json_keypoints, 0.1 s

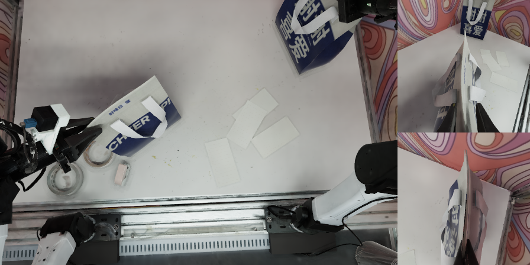R 517 -363 255, 64 13 -76, 34 -93 12, 2. L 240 195 252, 51 -75 -41, -80 -60 9, 26. Camera 128 -26 773, 17 0 -99, -4 -100 -1
{"right": {"points": [440.3, -379.1, 346.3, 512.9, -352.8, 253.8, 520.3, -373.1, 256.3]}, "left": {"points": [177.9, 285.6, 302.1, 221.2, 181.7, 254.4, 257.9, 209.2, 250.3]}}

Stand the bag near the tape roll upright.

{"right": {"points": [438.6, -379.1, 350.2, 513.0, -354.4, 258.8, 519.6, -373.1, 261.3]}, "left": {"points": [178.0, 285.7, 302.0, 221.5, 182.0, 254.3, 257.9, 209.3, 250.2]}}
